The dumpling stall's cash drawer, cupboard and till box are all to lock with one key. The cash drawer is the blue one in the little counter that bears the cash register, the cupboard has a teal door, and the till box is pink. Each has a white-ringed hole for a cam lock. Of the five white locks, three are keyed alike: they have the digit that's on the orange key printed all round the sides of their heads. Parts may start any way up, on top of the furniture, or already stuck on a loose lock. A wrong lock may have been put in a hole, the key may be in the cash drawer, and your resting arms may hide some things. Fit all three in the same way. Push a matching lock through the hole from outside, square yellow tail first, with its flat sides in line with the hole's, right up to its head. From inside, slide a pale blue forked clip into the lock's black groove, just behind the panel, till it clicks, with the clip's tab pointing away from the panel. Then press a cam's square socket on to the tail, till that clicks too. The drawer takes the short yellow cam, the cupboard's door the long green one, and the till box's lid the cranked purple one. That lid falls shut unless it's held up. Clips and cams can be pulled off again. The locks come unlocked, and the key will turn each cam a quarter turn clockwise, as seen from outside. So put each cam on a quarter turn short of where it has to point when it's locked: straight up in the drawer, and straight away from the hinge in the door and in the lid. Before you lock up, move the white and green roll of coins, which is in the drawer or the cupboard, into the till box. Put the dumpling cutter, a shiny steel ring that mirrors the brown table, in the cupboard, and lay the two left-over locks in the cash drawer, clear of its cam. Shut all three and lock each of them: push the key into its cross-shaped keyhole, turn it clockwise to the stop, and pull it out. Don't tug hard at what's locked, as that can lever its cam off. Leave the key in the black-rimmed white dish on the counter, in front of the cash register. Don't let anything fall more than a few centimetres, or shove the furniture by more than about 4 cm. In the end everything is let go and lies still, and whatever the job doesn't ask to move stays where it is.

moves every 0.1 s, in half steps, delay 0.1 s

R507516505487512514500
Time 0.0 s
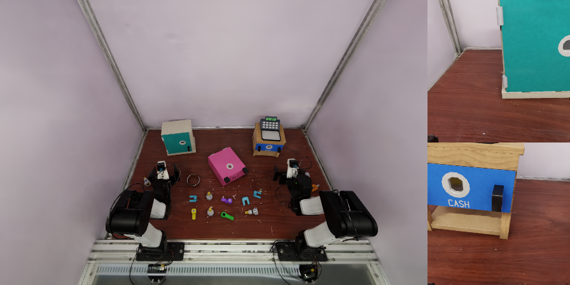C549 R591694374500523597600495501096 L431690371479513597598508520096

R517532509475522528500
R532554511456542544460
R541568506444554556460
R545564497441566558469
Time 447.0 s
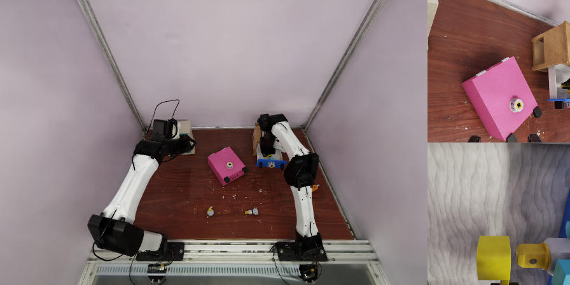C549 R567692389505600498492499400004 L472647373545564561583445496035

R505500474486500496497
R505500474486500496497
R505500474486500496497
R505500474486500496497
R505502474486500496497
R506504471485500497497
R507506468485500497497
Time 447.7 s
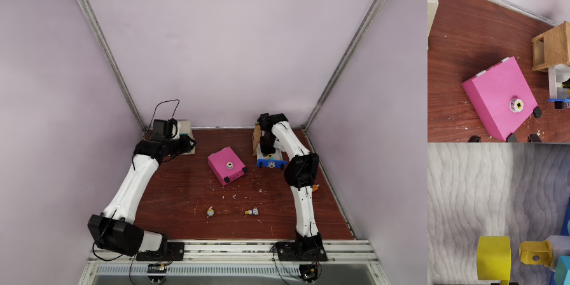C549 R567691390505600500492500400004 L472647373545564561583445496035

R507506468485500497497
R507506468485500497497
R507506468485500497497
R507506468485500497497
R507504468485500497497
R506502471485500497497
R504500472486500496497
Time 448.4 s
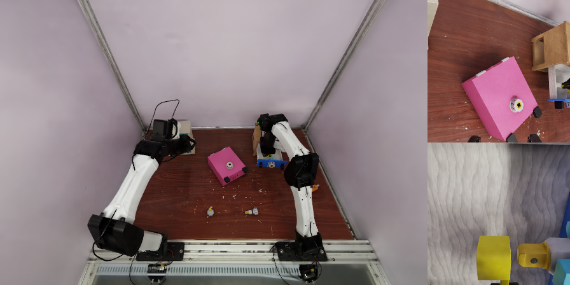C549 R567691390505600499492499400004 L472647373545564561583445496035

R504500472486500496497
R506500471486500496497
R506498471487500498497
R506498471487500498497
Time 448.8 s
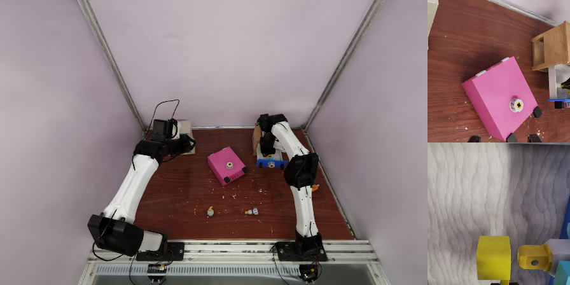C549 R567692389505600498492499400004 L472647373545564561583445496035

R504498472487500498497
R505498476492500498497
R503498482495500499497
R504498486497500499497
R500492496503500501497
R500488500
R500484500505500501497
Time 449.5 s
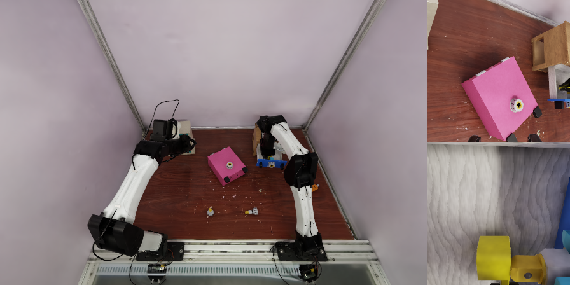C549 R568694388506600495492496400004 L472647373545564561583445496035

R500482500505500501497
R500482500505500501497
R500482500505500501497
R498482501505500501497
R498482501505500501497
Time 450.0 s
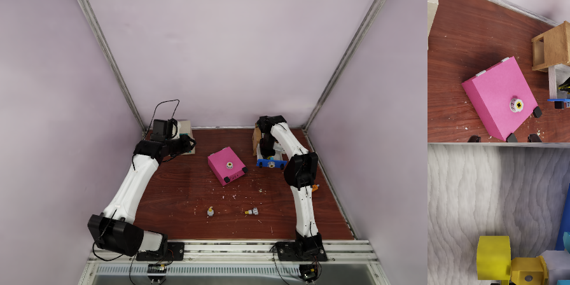C549 R568694388506600495492496400004 L472647373545564561583445496035

R498484501
R500488500
R500492500
hold
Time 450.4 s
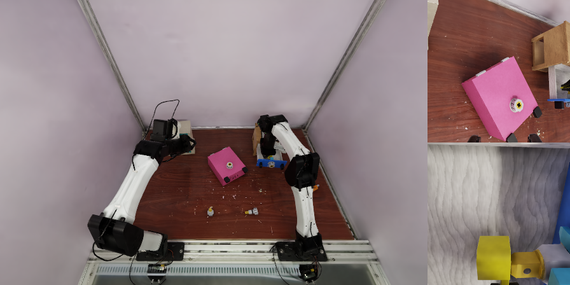C549 R568692388505600498492498400004 L472647373545564561583445496035

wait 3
R500498500
R500496500
R500496500502500499497
R500494500
R500494500
R500496500
R500496500
R500496500
R500496500
R500496500
hold
hold
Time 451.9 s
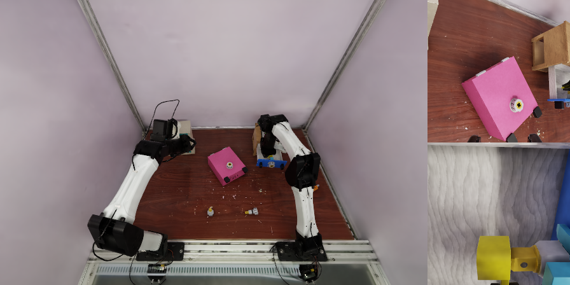C549 R568691388505600498492498400004 L472647373545564561583445496035

R500500504
R499502505
R500502507
R500502507
R500502507
R499504505
R500504504
R500504504
R499502505
R499504505
R499502505
R499502505
R500502504
R500504504
R500504504
R499502505
R499502505
R500502504
R500502504
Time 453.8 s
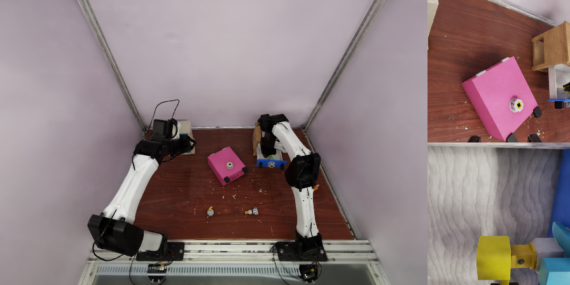C549 R568690388506600498492499400004 L472647373545564561583445496035

R500504504
R498504501501498502497
R499504498
R499502494
R497502490
R496498489505498504497
R497494490505498504497
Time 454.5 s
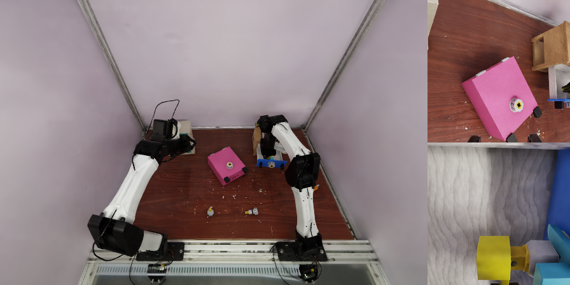C549 R568692386506600497493497400004 L472647373545564561583445496035

R497494488503498505497
R498494485
R497494488
R498496492
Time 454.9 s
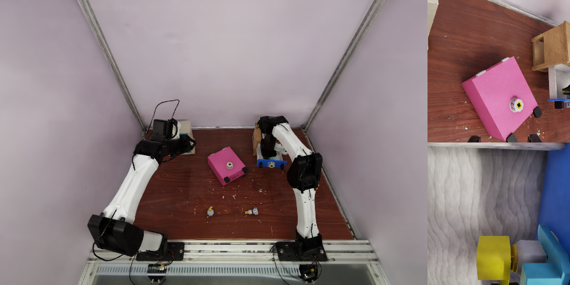C549 R568691384506600497493497400004 L472647373545564561583445496035

R499496494
R498494497
R498494497
R498494497
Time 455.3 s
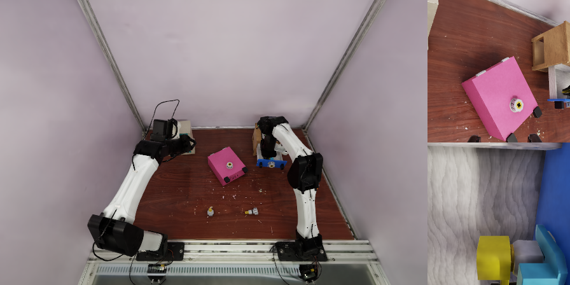C549 R568691384506600497493498400004 L472647373545564561583445496035

R498494497
R498496497
R498496497
R498496497
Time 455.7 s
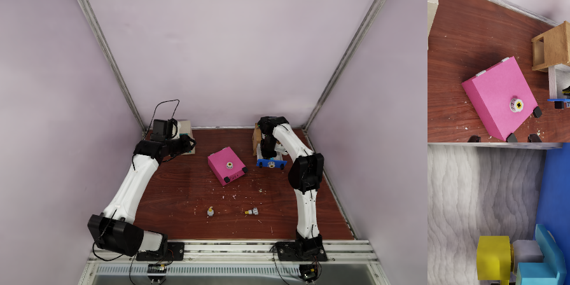C549 R567691384506600498494499400004 L472647373545564561583445496035

R498496497
R495496496
R497498495
R498498497
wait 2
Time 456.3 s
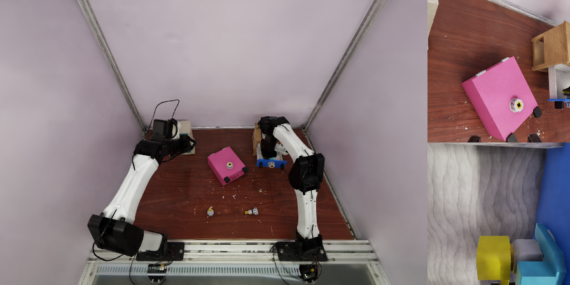C549 R567691384505600499494499400004 L472647373545564561583445496035

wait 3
R501498490496500500497
R502498480493502500497
R503500473490502499497
R503500466487502498497
R503500466485500497497
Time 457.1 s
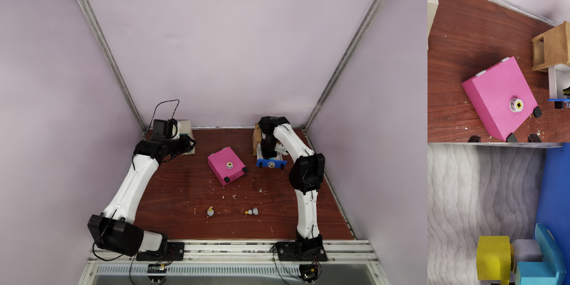C549 R567691384504600499494499400004 L472647373545564561583445496035

R503500466485500497497
R503500473487500498497
R504500479489500497497
R503500485494500497497
R504498491496500498497
R502498496499500498497
R502498496
R501498497
R501498497
R501498497
R501498497
R501498497
R501498497
R501498497
R501498497
hold
R500500496
R500500496
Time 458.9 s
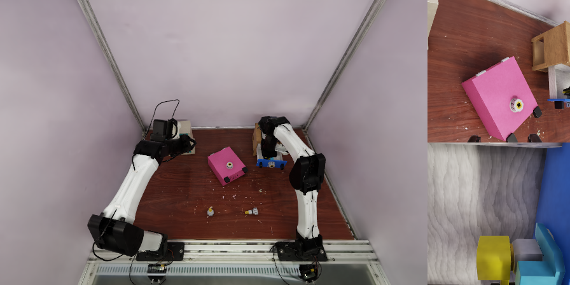C549 R567691384504600500494500400004 L472647373545564561583445496035

R500500496
R501500497
R500500496
R500500496
R500500496
R501500497
R501500497
R501500497
R501500497
R501500497
R501500497
R502502496
R501502495
R501502495497500499514
R501502495497500499513
R501502497497500499510
R500502507
R500502507
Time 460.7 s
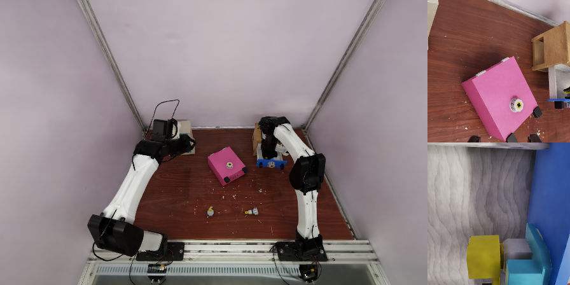C549 R567690383504600497494498400016 L472647373545564561583445496035

R500504507
R500504507
R500504507
R493490492496496498500
R486476476491492496500
R483478480494484497500
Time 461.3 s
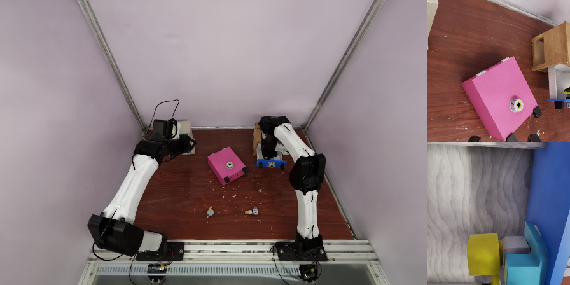C549 R566687383504600498495499400016 L472647373545564561583445496035

R488492484494478494500
R496498481494470494500
R499492487499462494500
R494486482500456493500
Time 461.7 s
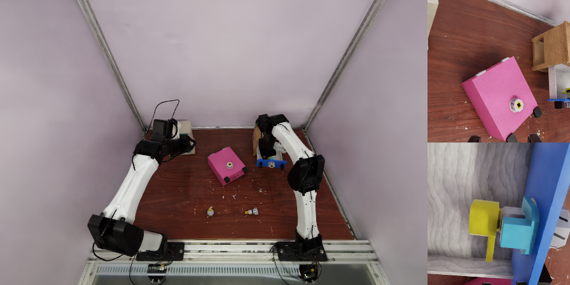C549 R563686382504600499505499400016 L472647373545564561583445496035

R491480477501452495500
R485472467501442495500
R480468458501432495500
R473470446498418492500
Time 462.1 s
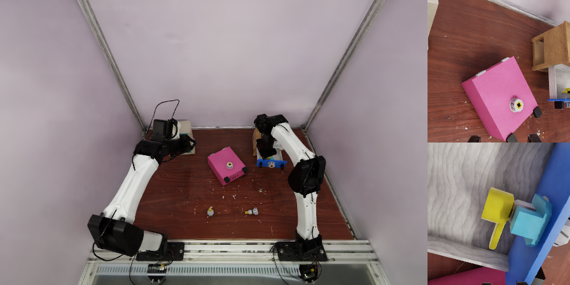C549 R561682378507600502529500404016 L472647373545564561583445496035

R470474453500410493500
R469482458502402492500
R469490458502398492500
R468498456500396493500
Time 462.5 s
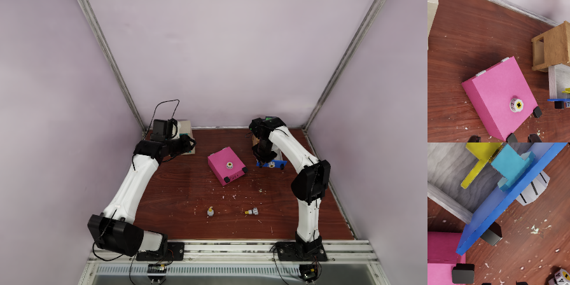C549 R556679366509600499568493427016 L472647373545564561583445496035

R468504456499396494500
R467512459497396495500
R466516462496396498500
R461522458495396503530
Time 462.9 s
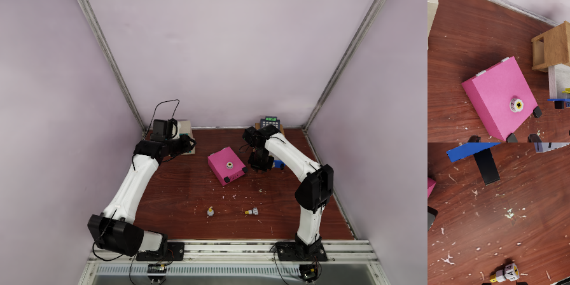C549 R552680353514599495594485470016 L472647373545564561583445496035

R455524454493396508530
R453524455493398511515
R450526462495398515500
R448528463496398516500
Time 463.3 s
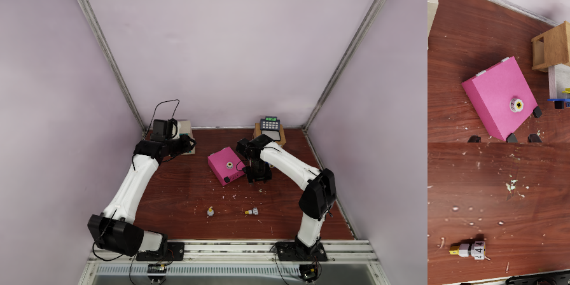C549 R549683340520597490596482521045 L472647373545564561583445496035

R447532464495398519500
R444532468495396524500
R444534468496398525500
R445534469497398527500
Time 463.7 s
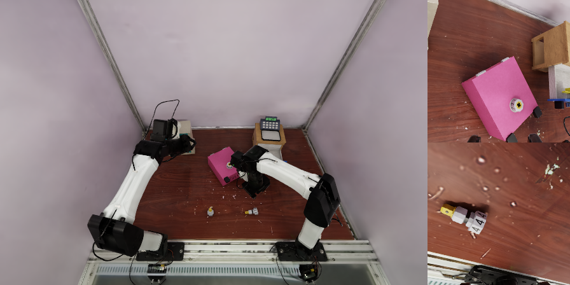C549 R547686328524596489574489566045 L472647373545564561583445496035

R442534469496396528500
R442534471497398530500
R441536474497398530500
R446536478498406529500
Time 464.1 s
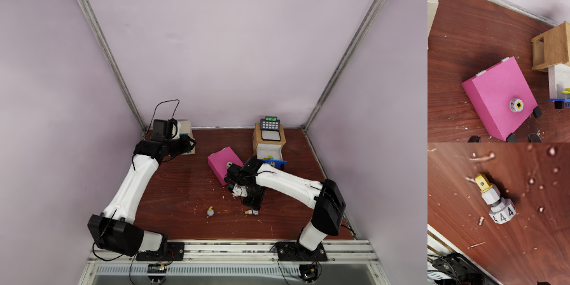C549 R545690318526596492534499594045 L472647373545564561583445496035

R446534483500412528500
R448532493503430529500
R450530501504446528500
R455536522508466525500
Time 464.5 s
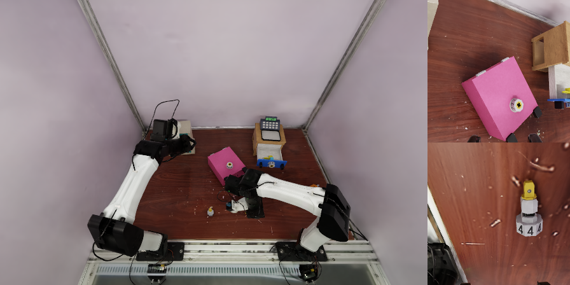C549 R544693312525597496498505600045 L472647373545564561583445496035

R457544534509480523500
R463544547511490519500
R469540555514498515500
R469534550514500515500
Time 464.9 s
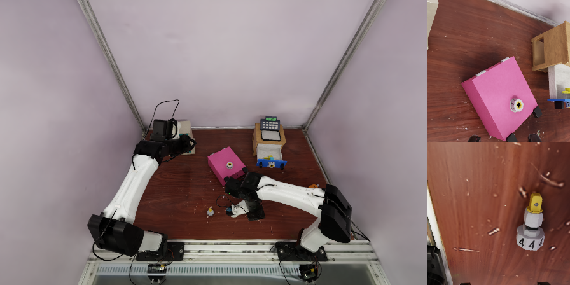C549 R544696314523597497491505599045 L472647373545564561583445496035

R469532541511498515500
R467528531508496514500
R466526529508496514500
R468526528508498514500
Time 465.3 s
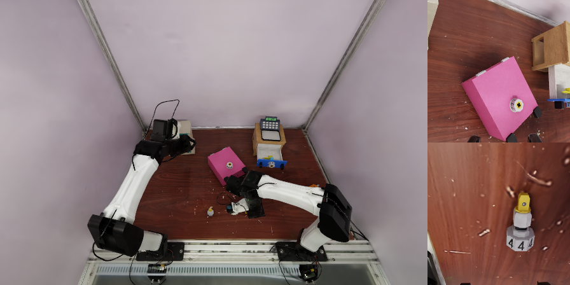C549 R544696315523597498491504600045 L472647373545564561583445496035

R466526529508498514500
R468522525508498514500
R469516523508498514500
R473508518507500512500
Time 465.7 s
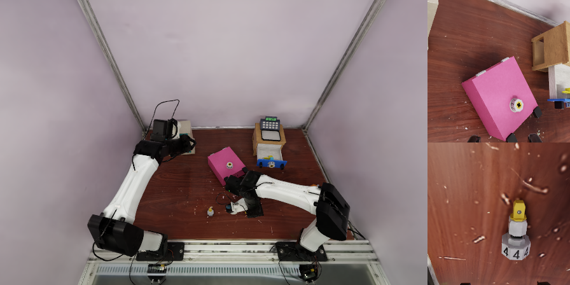C549 R543699317522598499490503599045 L472647373545564561583445496035

R479504515506500510500
R485502511504500507500
R491500505
hold
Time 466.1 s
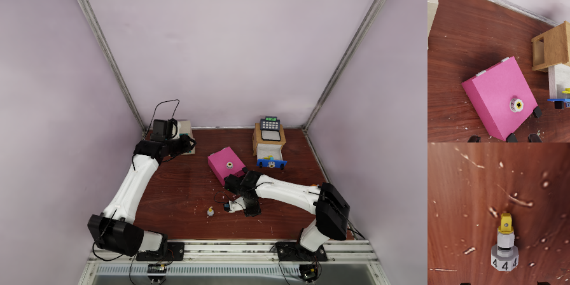C549 R540700319517599502490500599045 L472647373545564561583445496035

hold
hold
hold
R499516503501502502500
R497534511504502502500
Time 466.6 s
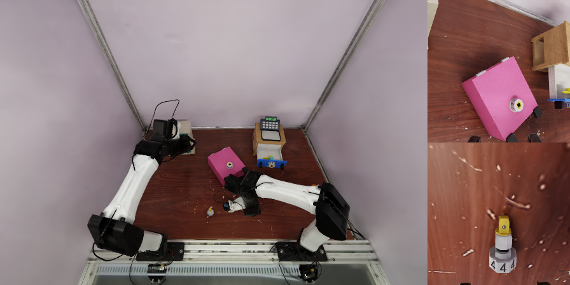C549 R540700319516599502490499599045 L472647373545564561583445496035

R502550511
R503552512
R500540512503500501500
R499530510
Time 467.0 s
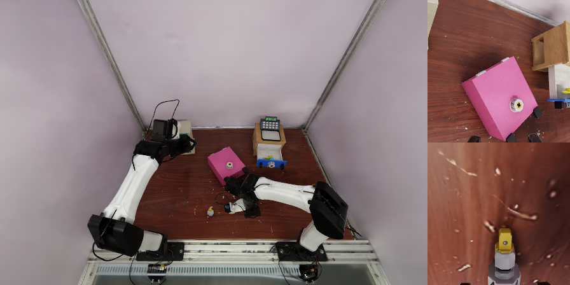C549 R541708320517598502491500600045 L472647373545564561583445496035

R500526507
R505524504502500499500
R505520504
R502518503
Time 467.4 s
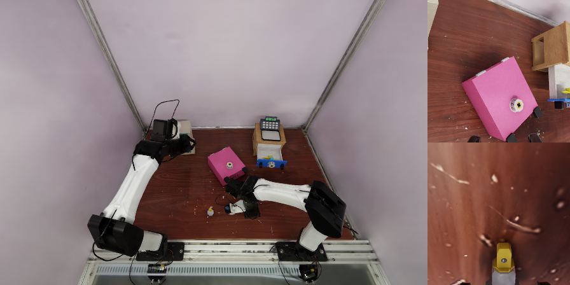C549 R541711320517598502491499600045 L472647373545564561583445496035

R504514502
R507514500499500498500
R507516500
R507514500
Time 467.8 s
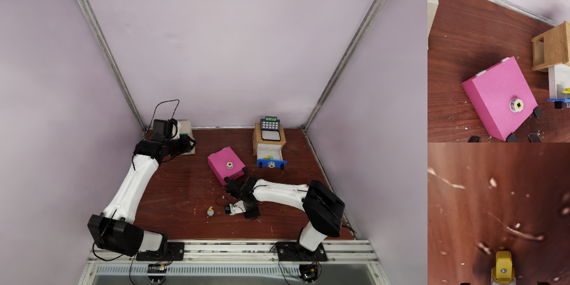C549 R542713320517598502491499600045 L472647373545564561583445496035

R506510499
R503504501
hold
hold
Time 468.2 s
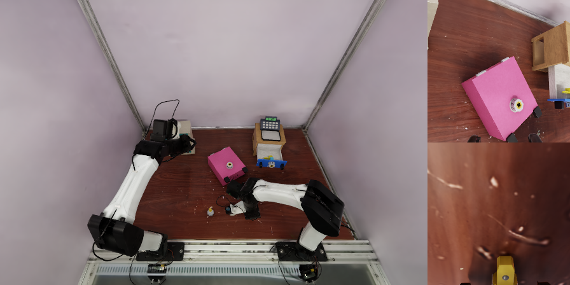C549 R543714320518598502491500600045 L472647373545564561583445496035

R502502499499500498460
R502502499499500498460
R502502499499500498476
R502502499499500498485
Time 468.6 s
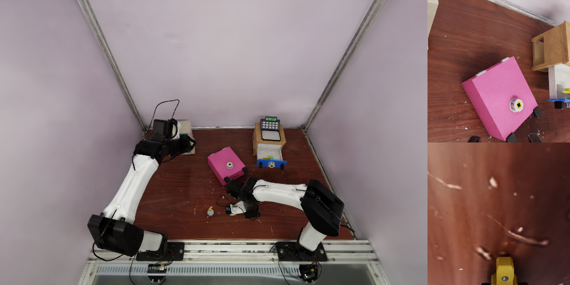C549 R543714320518598502491500600017 L472647373545564561583445496035

R502502499499500498485
R502502499499500498485
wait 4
R501468495497504499490
R500434488495508503490
R505414501494520506490
R508402518496530509490
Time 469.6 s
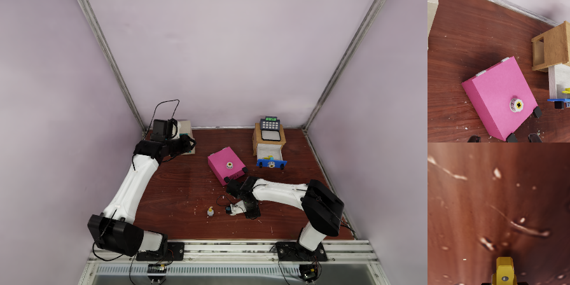C549 R543710320519598500492502600017 L472647373545564561583445496035

R524404549498548513490
R535410572498562513490
R543408593506568518490
R544408604512570521490
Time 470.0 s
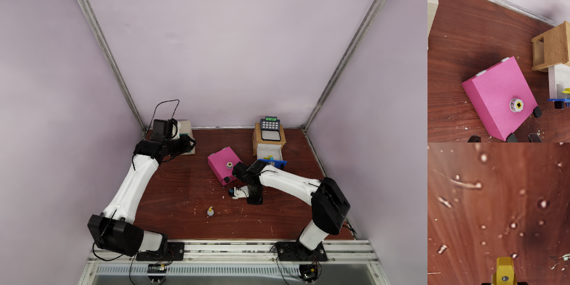C549 R547699331513599497516500599017 L472647373545564561583445496035

R541410615520566526490
R537412624527562531490
R539412627531560533490
R541412626531556533490
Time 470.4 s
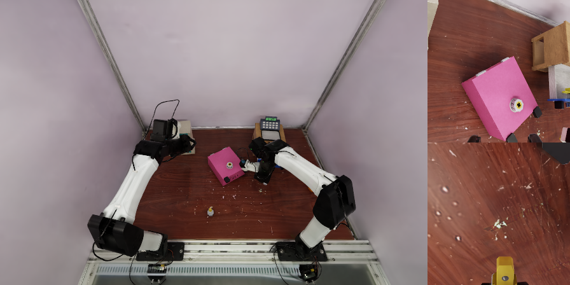C549 R557684355501600509553492584017 L472647373545564561583445496035

R543414630533554536490
R544416634535552540490
R545428633534546543490
R543434637533542545490
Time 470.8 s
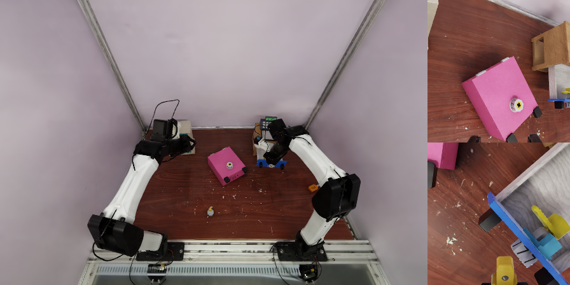C549 R569674374492597523576491564017 L472647373545564561583445496035

R536450629529534546490
R530458619525528543490
R518476591520520535490
R511486570518512527490
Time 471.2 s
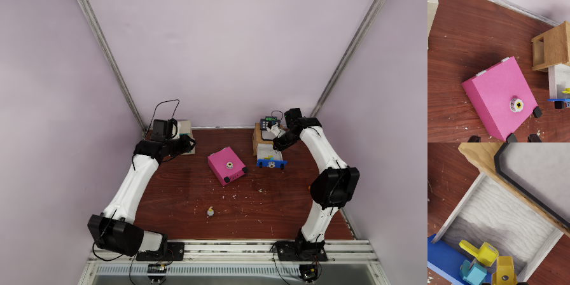C549 R579673391482593533587500548017 L472647373545564561583445496035

R505508544514506515490
R504522528510502506490
R497516518509502504490
R496500516509500504490
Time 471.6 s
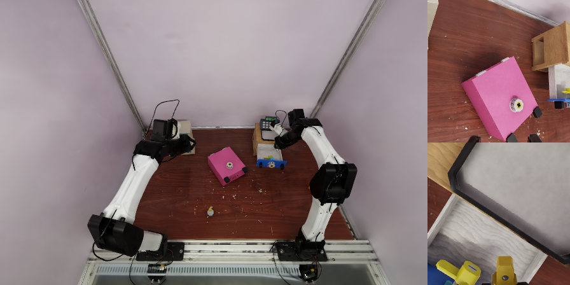C549 R581679393480593532589503546017 L472647373545564561583445496035

R494482522514502504490
R495478524514502504490
R496478521514502504490
R495478519511500503490
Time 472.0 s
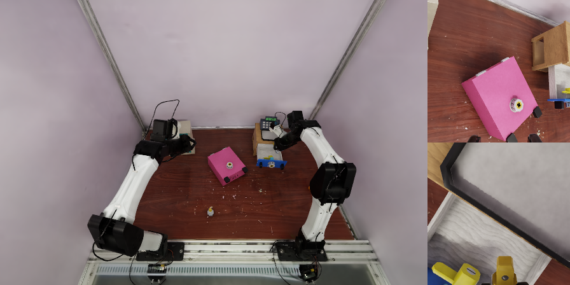C549 R581679394480592533589502546017 L472647373545564561583445496035

R495480515511500503490
R494482510508500502490
R495484507506500503490
R495486503
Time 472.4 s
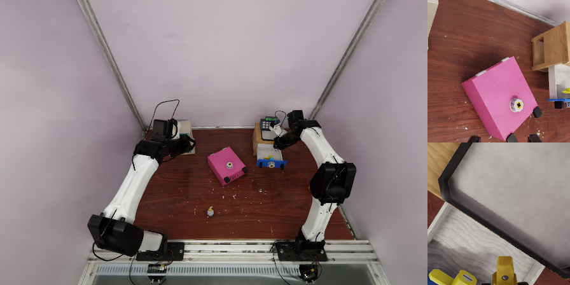C549 R581679396480591536589501546017 L472647373545564561583445496035

R496488500
R497488499
R497488499
R500490500
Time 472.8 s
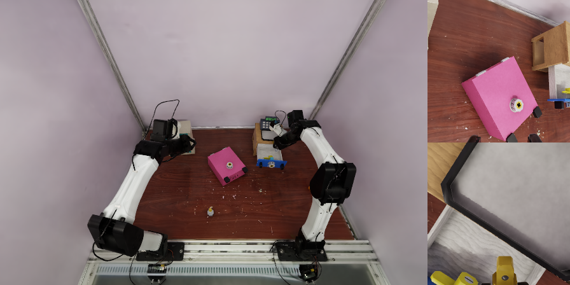C549 R580678396479591536589502546017 L472647373545564561583445496035

R500490500
R500492500
R499492498
R501494497
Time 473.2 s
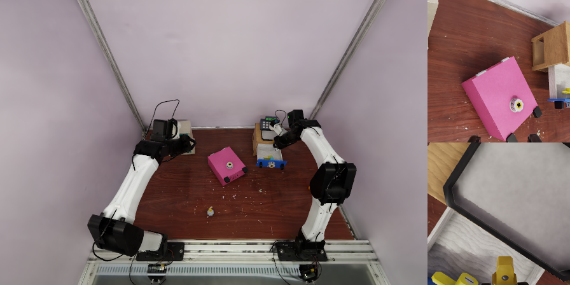C549 R580678396479590537589502546017 L472647373545564561583445496035

R501496497
hold
hold
hold
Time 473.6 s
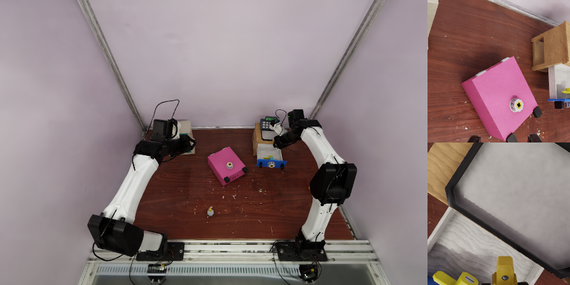C549 R580677396479590538589502546017 L472647373545564561583445496035

R500518504503500501490
R498534513506500499490
R497552511
R499560510
R502550511
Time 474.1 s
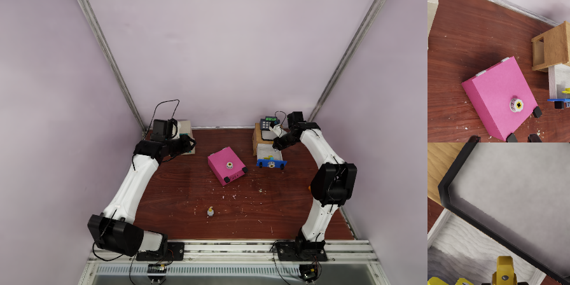C549 R580682396479590538589501546017 L472647373545564561583445496035

R502540508
R501534506502502499490
R503534501
R503528501
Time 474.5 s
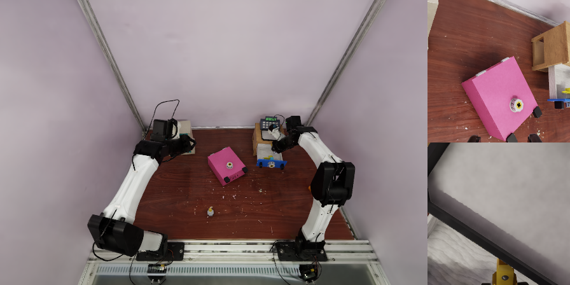C549 R580686397479590539589501546017 L472647373545564561583445496035

R502530499
R501532495497500499490
R501532495
R501530495496500500490
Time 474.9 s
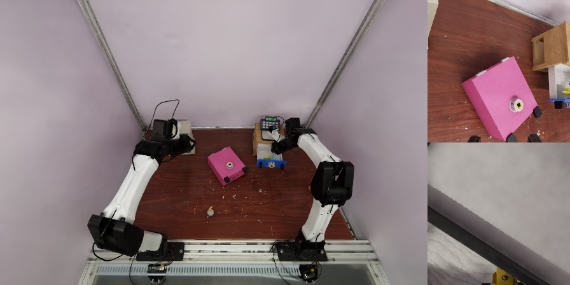C549 R580689397479590539589501546017 L472647373545564561583445496035

R500524496
R501522497
R500522496
R500522496
R500522496
R500522496
